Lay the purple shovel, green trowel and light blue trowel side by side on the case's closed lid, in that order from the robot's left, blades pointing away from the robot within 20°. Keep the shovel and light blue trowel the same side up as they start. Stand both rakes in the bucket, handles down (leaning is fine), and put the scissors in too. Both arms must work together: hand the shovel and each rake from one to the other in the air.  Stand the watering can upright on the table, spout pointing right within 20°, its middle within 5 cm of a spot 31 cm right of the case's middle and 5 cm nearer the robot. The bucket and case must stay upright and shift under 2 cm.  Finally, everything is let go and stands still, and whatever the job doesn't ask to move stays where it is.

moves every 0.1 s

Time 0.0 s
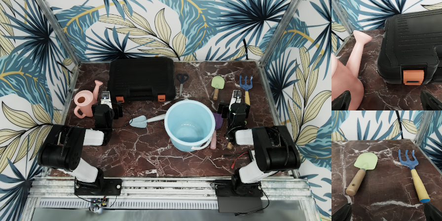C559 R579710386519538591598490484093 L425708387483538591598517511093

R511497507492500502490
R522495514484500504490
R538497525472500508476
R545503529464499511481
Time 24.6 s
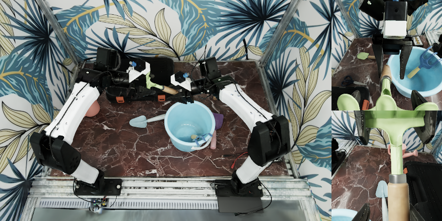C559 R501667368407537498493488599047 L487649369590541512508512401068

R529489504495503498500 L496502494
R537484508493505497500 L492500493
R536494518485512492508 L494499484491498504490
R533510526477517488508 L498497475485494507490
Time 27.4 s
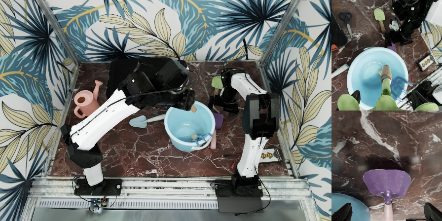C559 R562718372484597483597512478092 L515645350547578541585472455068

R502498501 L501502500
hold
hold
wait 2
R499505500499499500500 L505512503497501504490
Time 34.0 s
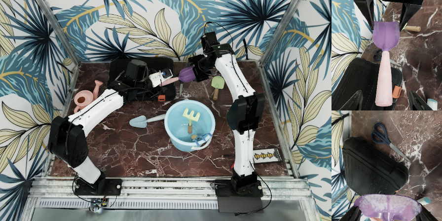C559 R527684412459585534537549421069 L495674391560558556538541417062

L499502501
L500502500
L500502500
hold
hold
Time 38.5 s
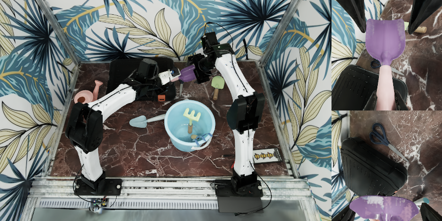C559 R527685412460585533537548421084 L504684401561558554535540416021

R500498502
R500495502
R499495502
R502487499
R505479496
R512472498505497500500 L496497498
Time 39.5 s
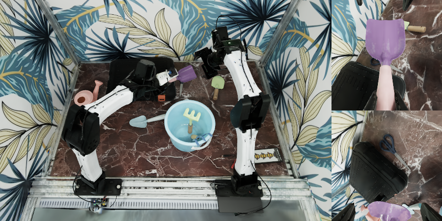C559 R537679417458582540548557433084 L500683400560558555541538417021

R530526563534466486500 L439509524495466488490
R519535564534462483500 L432515532494459486490
R511536562534460480500 L430516534494456484490
R497527552535458478500 L431513534494454483490
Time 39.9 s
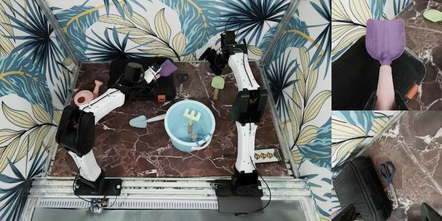C559 R546694434456577546574560469084 L480689408542558570572525435021

R487517544537457476500 L431511534495454483490
R470520528535458474500 L430515534495454483490
R457528519534459473500 L429523533493454484490
R446542509534463472500 L436527529492459487490
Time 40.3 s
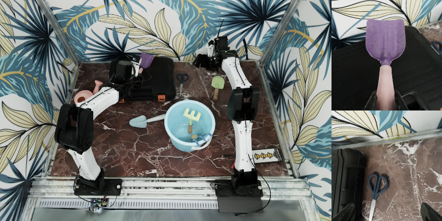C559 R542704441455575549588546512084 L463690417522557579594510466021

R443547503536467471500 L445523525493464489490
R455532505537475475500 L464515515496475493490
R467505515541482481500 L478511507497484496490
R482475526537490490500 L488511502498491499490
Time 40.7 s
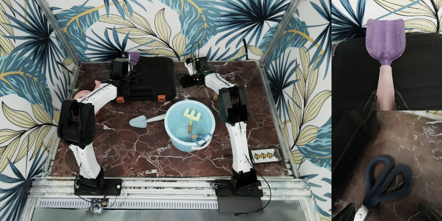C559 R525730435458575551586513550084 L452693423506559580600499493021

R493475522525496495500 L490511501498494501490
R499470519517499498500 L492511501498495502490
R499472514512500500500 L492511501498496502490
R500475510509500501500 L493510501498497502490
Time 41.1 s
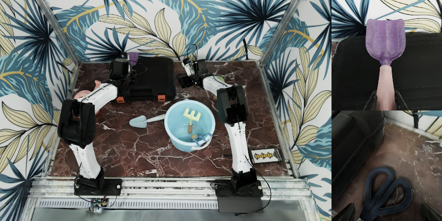C559 R524729438459570559584504554084 L451695423503560580600500496021

R500477508508500501500 L495507501
R500480506506500501500 L498503500
R500483504504500501500
R500489502
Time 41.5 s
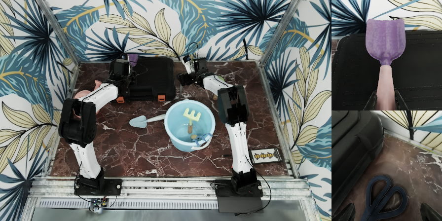C559 R523724440459566563584501554084 L450696423501561579600501498021

R500496500
hold
R501504498
R501504498
R501504498
R500503499
R500503499
R500502499
R500502499
R500502499
R500502499
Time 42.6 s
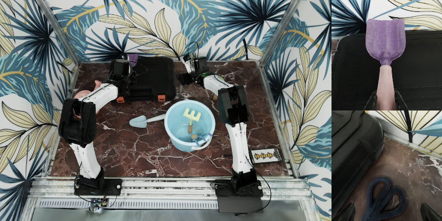C559 R523723440459566563584501554084 L450696423501561579600501498021

hold
hold
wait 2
R500504500499501499500 L500506502
R500508500497502498500 L501512504499500499490
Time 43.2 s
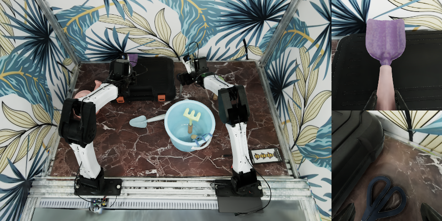C559 R524723440459567562584501554084 L450697423501561579600501498021

R499514502496502497500 L501521506498501499490
R497518505497502497500 L501528509497501499490
R497523508498502498500 L501526509
R497534506497502498500 L501519508499501499490
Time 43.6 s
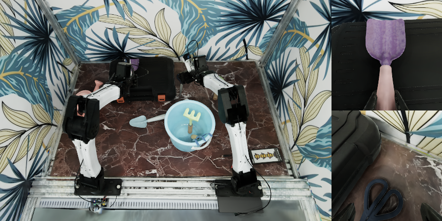C559 R524723441461567563585500553084 L450706424501565576600501497021

R496537504496501498500 L501509507
R496531504497501499500 L501504506
R495520504 L501501506503500499490
R496513504 L500501505
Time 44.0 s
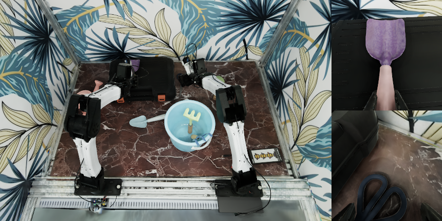C559 R524730442462569561585501552084 L450707425502565576600501497021

R495511503 L500501504
R496512503 L499502503
R496513502 L499502503
R496513502 L499502502
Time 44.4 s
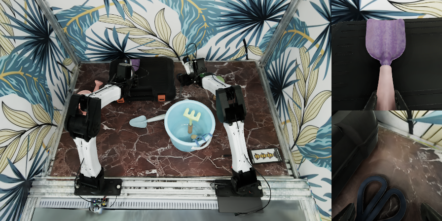C559 R524729442462569561585501552084 L451707425502564577600501497021

R496512501499500500470 L499502501500500499528
R497510500499500499470 L500501500500500499528
R498510498499500499484 L500501500500500500523
R502510497 L500503498
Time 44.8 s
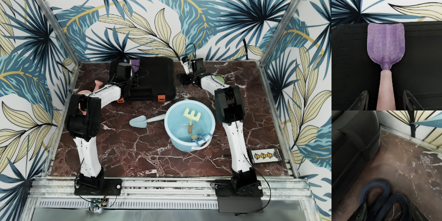C559 R522729443461567562585501553055 L450707426502563578600500497047

R502510497 L500503497
R502510496497500499500 L500504497
R502510496497500499500 L500496496
R502509496497500499500 L500488495
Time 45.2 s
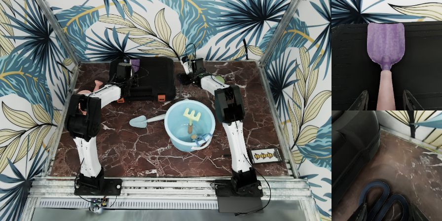C559 R522730444461567563585501553055 L450707426502563578600500497047

R505501493497500499500 L501470491
R507492490497500499500 L502450489499500499500
R509476486497501499500 L510432480500499493500
R511461482496501499500 L517422472501498488500
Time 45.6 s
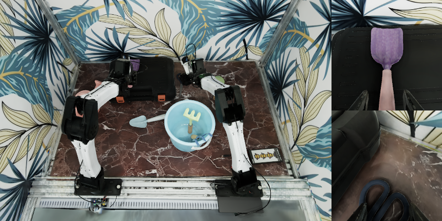C559 R523730442461569562585501552055 L450697424503565576600498498047

R510441475494504502500 L530430457498496480500
R506423473495506506500 L542444447494495474500
R501405467495511511500 L548456440490495469506
R495394462496515515500 L547459438489493467506
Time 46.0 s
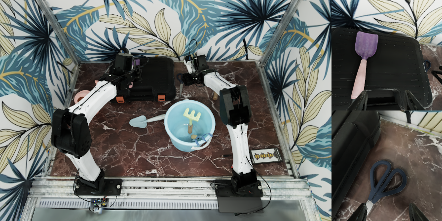C559 R525719432465576555589509545055 L463679411516564575597474501051

R491398451493518519500 L544458438489492466506
R489409443489521521500 L543455438490491466500
R491423437486523522500 L544457438490491465500
R493431435484524523500 L544460438490491464500
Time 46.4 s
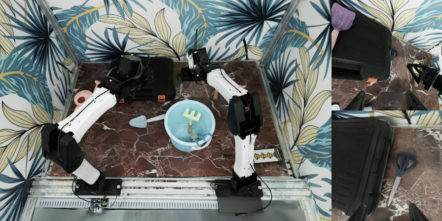C559 R521697416463576553593528525055 L479666393533562572583445510055

R496440441485523521500 L545468437489490463500
R497444450488521519500 L544476436488490463500
R500456468494515514500 L536489444488490468500
R502468481498509509500 L528495456490489472500
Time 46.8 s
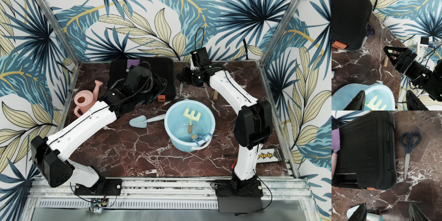C559 R518687403461578549590543503055 L495659373550555567559422521055

R503474490501505506500 L512495477494490481500
R502475494503503505500 L502494490498491488500
R502473496504501504500 L495491498500493493500
R501473497505501504500 L493492499502495496500
